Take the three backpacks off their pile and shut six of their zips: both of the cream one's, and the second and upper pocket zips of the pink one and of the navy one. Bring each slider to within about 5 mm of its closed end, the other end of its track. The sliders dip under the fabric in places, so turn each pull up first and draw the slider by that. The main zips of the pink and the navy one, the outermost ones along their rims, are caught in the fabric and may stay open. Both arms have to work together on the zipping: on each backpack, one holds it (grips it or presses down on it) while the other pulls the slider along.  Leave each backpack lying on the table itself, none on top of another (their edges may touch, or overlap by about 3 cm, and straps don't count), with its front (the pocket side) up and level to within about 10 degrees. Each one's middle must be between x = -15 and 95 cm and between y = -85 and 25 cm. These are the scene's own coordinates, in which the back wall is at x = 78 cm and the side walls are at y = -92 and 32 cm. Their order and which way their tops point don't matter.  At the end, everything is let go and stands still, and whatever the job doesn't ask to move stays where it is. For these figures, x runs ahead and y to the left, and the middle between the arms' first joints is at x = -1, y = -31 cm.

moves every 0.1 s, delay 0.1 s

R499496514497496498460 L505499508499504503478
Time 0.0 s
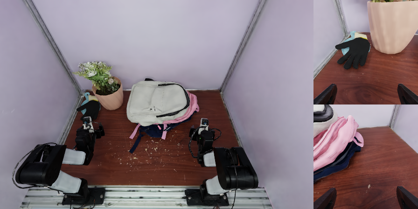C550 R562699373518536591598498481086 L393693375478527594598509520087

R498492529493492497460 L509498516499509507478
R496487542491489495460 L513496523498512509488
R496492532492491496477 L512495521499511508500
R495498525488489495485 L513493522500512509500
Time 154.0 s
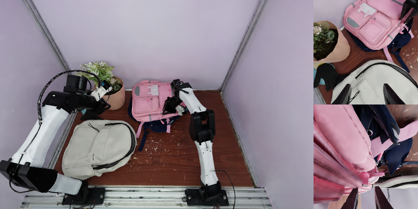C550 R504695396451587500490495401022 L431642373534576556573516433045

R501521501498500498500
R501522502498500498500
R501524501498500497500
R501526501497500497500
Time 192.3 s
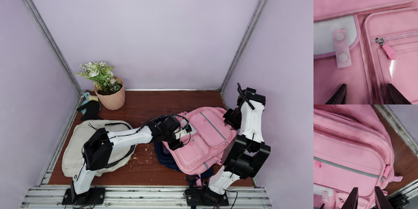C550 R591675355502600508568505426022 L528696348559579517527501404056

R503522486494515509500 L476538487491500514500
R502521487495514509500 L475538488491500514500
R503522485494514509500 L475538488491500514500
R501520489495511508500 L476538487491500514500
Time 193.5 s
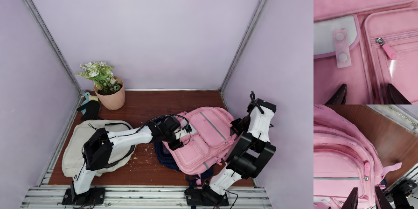C550 R596681344490599498543503410022 L528696348559579517527501404056

R497513497498504505500 L475538488491500514500
R496513498499503504500 L476538488491500514500
R496513498499503504500 L476538487491500514500
R496512499499503504500 L476538487491500514500
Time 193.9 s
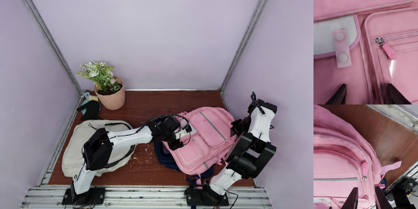C550 R596682343489599497541502409022 L528696348559579517527501404056

R497511500500502504500 L476538487491500514500
R497511500500502503500 L476538488491500514500
R498511500499502503500 L475538488491500514500
R497511500499502503500 L476538488491500514500
R497510500500502503500 L476538487491500514500
R497510500500502503500 L476538487491500514500
R498510500499502503500 L476538487491500514500
R498510500499502503500 L476538488491500514500
R498510500500502503500 L475538488491500514500
R498510500500502503500 L476538488491500514500
R498510500500502503500 L476538487491500514500
R497510500500502503500 L476538487491500514500
R497510501500502503500 L476538487491500514500
R498509501 L476538488491500514500
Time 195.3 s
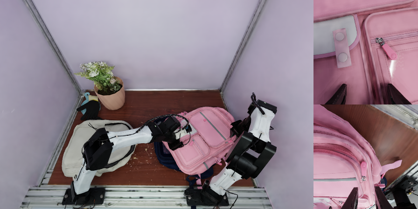C550 R595683343487599496540502408022 L528696348559579517527501404056

R499508502 L475538488491500514500
R500508502 L475538488491500514500
R500507502 L476538487491500514500
R500507502 L476538487491500514500
R500507503 L476538487491500514500
R500507503 L475538488491500514500
R498515504500501503500 L476538487491500514500
R495524505499501504500 L476538488491500514500
R496523505499501504500 L476538487491500514500
R497524506500501503500 L476538488491500514500
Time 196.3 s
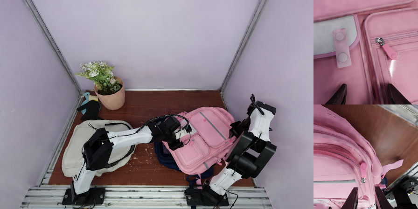C550 R594686342485599495540501408022 L528696348559579517527501404056

R499522507 L476538487491500514500
R498519506 L476538488491500514500
R499519506 L476538488491500514500
R500517507 L475538488491500514500
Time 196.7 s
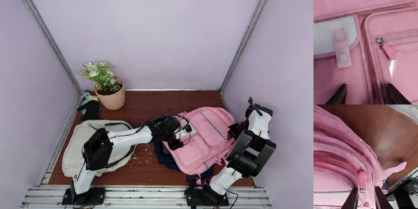C550 R594690342483598494539501408022 L528696348559579517527501404056

R499518506 L476538487491500514500
R499516505 L476538487491500514500
R499516505500501502500 L476538487491500514500
R500516505 L475538488491500514500
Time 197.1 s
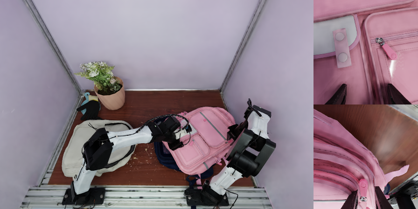C550 R594693343483598495539501408022 L528696348559579517527501404056

R500518505499501501500 L475538488491500514500
R500517505 L476538487491500514500
R500517504 L476538487491500514500
R500516504 L476538487491500514500
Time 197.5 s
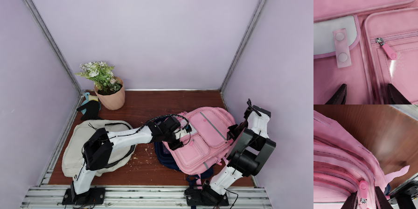C550 R594693343483598494539501408022 L529696348559579517527501404056

R500516505 L475538488491500514500
R500516504 L475538487491500514500
R500515504 L475538487491500514500
R500515504 L476538487491500514500
R500515504 L475538487491500514500
R500515505 L475538487491500514500
R500515504 L475538488491500514500
R500515504 L475538487491500514500
R500514504500500501479 L475538487491500514500
R500514504500500501479 L475538487491500514500
R500514503499500501489 L475538487491500514500
R500514502499500501491 L475539487491500514500
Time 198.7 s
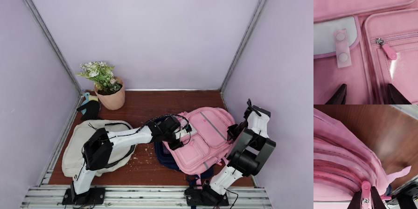C550 R594694344483598495538502408010 L529696348559579517527501404056

R500514502499500501491 L475539487491500514500
R500514502499500501491 L475539487491500514500
R500514502 L475539487491500514500
R500514502 L475539487491500514500
R500514502 L475539487491500514500
R500514502 L475539487491500514500
R500514502 L475539487491500514500
R500514502 L475539487491500514500
R500514502 L475539487491500514500
R500514502 L475539487491500514500
R500505501502500494491 L475539487491500514500
R500496500506501486491 L475539487491500514500
R500495500508501480491 L475539487491500514500
R500495500510501477491 L475539487491500514500
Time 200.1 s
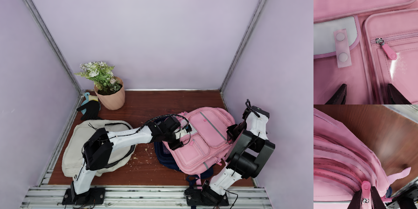C550 R594693344490599498538502408010 L529696348559579517527501404056

R500495500509502477491 L475539487491500514500
R500494500510502477491 L475538487491500514500
R500494499509502477491 L475538487491500514500
R499494499510502477491 L475538487491500514500
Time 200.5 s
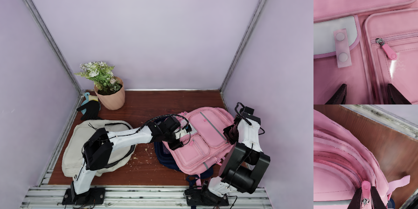C550 R595692344514599509538503408010 L529696348559579517527501404056

R499494499510502477491 L475538487491500514500
R499494499510502478491 L475538487491500514500
R499493499510502478491 L475538487491500514500
R498493499510502478491 L475538488491500514500
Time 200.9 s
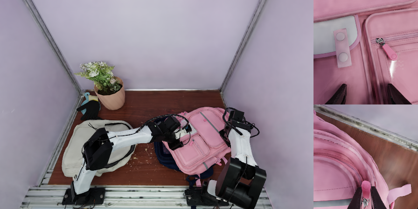C550 R595691344537591518538503407010 L528696348559579517527501404056

R498493499510502477491 L476538488491500514500
R498493499510501477491 L476538487491500514500
R498492499511501477491 L476537487491500514500
R498492500511501477491 L476537487491500514500
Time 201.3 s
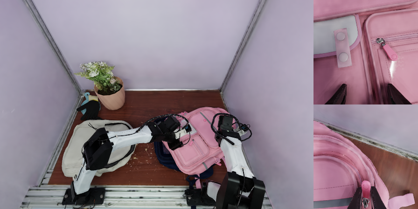C550 R594691343557578525537503407010 L528696349558579517527501404056

R498492500511501477491 L476537487491500513500
R498492500511501477491 L476537487491500513500
R506492507509493483491 L477537487491500513500
R515492513506485490491 L477537487491500513500
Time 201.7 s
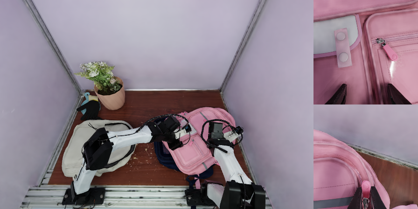C550 R594690343573560531537503407010 L528696349558580517527501404056

R520493520502478494491 L477537487492500513500
R521493525501475496491 L477537487491500513500
R515493521502481496491 L476537487491500514500
R512492521502481495491 L476538487491500514500
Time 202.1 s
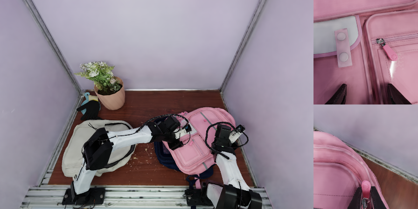C550 R599690347568558545554503416010 L528696349559579517527501404056

R511492520503482495491 L475538487491500514500
R510492521503482495491 L475538487491500514500
R507492517504487496491 L475538487491500514500
R505492516504489496491 L475538487491500514500
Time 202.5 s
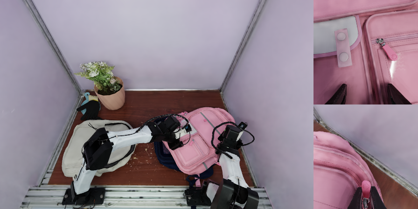C550 R602690351561558555566502425010 L528696349559579517527501404056

R504492515504489496491 L475538487491500514500
R504492515504489496491 L475538487491500514500
R504492515503489497491 L475538487491500514500
R504492516503489497491 L475538487491500514500
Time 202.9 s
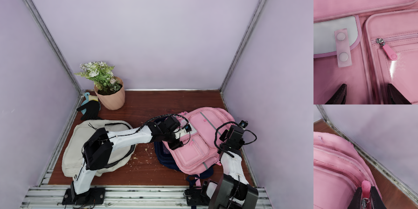C550 R604690354556557560572502431010 L528696349559579517527501404056

R503492515503489497491 L475538487491500514500
R501492512503492498491 L475538487491500514500
R500492509503495498491 L475538487491500514500
R500492507503496498491 L475538487491500514500
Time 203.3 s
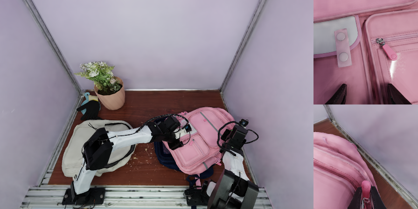C550 R605689356552556564577501436010 L528696349559579518527501404056

R500492507503497498491 L475538487491500514500
R500492506503497498491 L475538487491500514500
R500492506503497498491 L475538487491500514500
R500492506503497498491 L475538487491500514500
R500492506503497498491 L475538487491500514500
R500492506503497498491 L475538487491500514500
R500492506503497498491 L475538487491500514500
